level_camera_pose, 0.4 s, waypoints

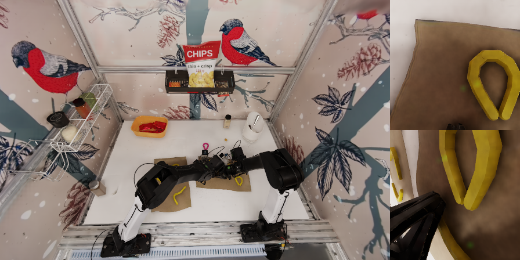R 118 838 416, -82 57 1, 57 82 0, 0. L 71 842 449, 2 83 56, 100 -2 -1, 0. Camera 858, 1 74 67, 100 -2 0
R530710354418557501557582500000 L518711362502583556600498499000

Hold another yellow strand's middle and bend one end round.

L516710361501584555600499499000
